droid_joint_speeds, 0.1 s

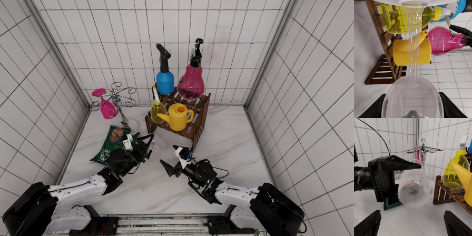R joints 46 70 16 59 -6 1, 238 -30 212, 61 79 7, 79 -61 0, 87. L joints -41 73 26 45 -2 -86, 305 52 219, 78 -62 -3, -1 -7 100, 66. Camera -126 -59 887, 65 -1 -76, -1 -100 0

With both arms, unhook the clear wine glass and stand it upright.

[0.00, 0.00, 0.00, 0.00, 0.00, 0.00, 0.06, -0.03, 0.00, 0.00, 0.00, -0.03, 0.00, 0.48]
